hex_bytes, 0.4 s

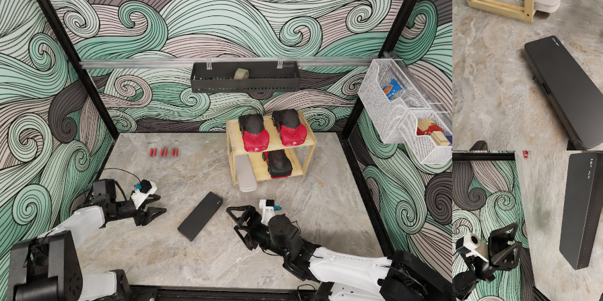R 0 709 333, -78 26 57, 21 97 -16, 94. L -259 747 413, 75 50 42, 51 -3 -86, 57. Camera 859, -3 75 66, 100 4 0

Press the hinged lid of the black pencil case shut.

80080080080080080000280180180580680980B654
